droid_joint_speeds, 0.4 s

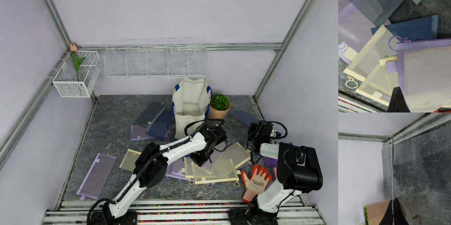R joints -13 97 39 30 4 87, 435 -422 98, 84 -29 -46, -47 5 -88, 3. L joints -59 133 121 -74 -1 -103, 241 -95 83, 2 -4 -100, 69 -72 4, 0. Camera -109 70 900, 63 -2 -78, -2 -100 0

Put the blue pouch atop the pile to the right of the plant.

[0.03, 0.09, 0.00, 0.10, 0.02, 0.06, 1.00, 0.00, 0.01, 0.00, 0.00, 0.00, 0.00, 1.00]
